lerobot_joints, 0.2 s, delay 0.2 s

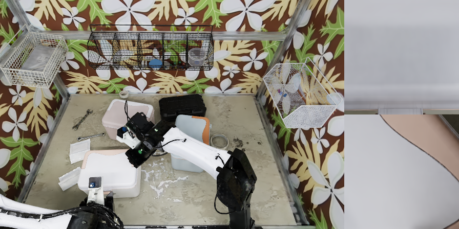R joints 51 109 97 -53 -21 5, 231 95 169, -5 53 -84, 77 -52 -37, 0. L joints -98 62 40 -80 -50 -107, 115 179 139, 78 3 -63, 4 -100 0, 42. Camera -106 -59 876, 63 0 -78, 0 -100 0
{"right_j1.pos": 51.0, "right_j2.pos": 108.6, "right_j3.pos": 96.9, "right_j4.pos": -52.8, "right_j5.pos": -21.2, "right_j6.pos": 5.4, "right_grip.pos": 0, "left_j1.pos": -98.1, "left_j2.pos": 62.4, "left_j3.pos": 39.9, "left_j4.pos": -80.0, "left_j5.pos": -50.0, "left_j6.pos": -107.0, "left_grip.pos": 44}

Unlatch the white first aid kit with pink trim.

{"right_j1.pos": 51.4, "right_j2.pos": 109.5, "right_j3.pos": 96.5, "right_j4.pos": -54.0, "right_j5.pos": -20.3, "right_j6.pos": 5.4, "right_grip.pos": 0, "left_j1.pos": -105.0, "left_j2.pos": 67.0, "left_j3.pos": 36.9, "left_j4.pos": -83.5, "left_j5.pos": -52.8, "left_j6.pos": -119.4, "left_grip.pos": 37}
